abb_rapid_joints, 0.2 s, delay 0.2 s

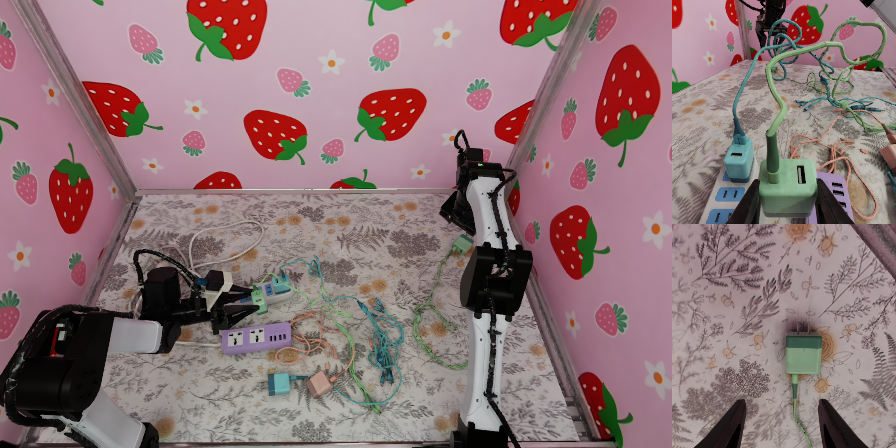R joints -6 144 143 -75 7 37, 532 -385 99, 23 -14 -96, -69 -72 -6, 55. L joints -4 95 28 38 67 26, 306 133 114, 29 -94 -18, -96 -29 1, 39. Camera -126 -54 887, 65 0 -76, -1 -100 0
T_ROB_R: MoveAbsJ [-6.3,143.8,143.4,-75.3,7.0,36.8], vmax, fine, tool0;
T_ROB_R: g_MoveTo 55.1;
T_ROB_L: MoveAbsJ [-3.7,95.4,28.4,38.3,67.4,26.3], vmax, fine, tool0;
T_ROB_L: g_MoveTo 39.1;

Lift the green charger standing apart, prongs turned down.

T_ROB_R: MoveAbsJ [-7.3,145.3,141.7,-73.0,10.7,36.1], vmax, fine, tool0;
T_ROB_R: g_MoveTo 55.7;
T_ROB_L: MoveAbsJ [-3.6,95.5,28.3,38.0,67.6,26.3], vmax, fine, tool0;
T_ROB_L: g_MoveTo 0.0;
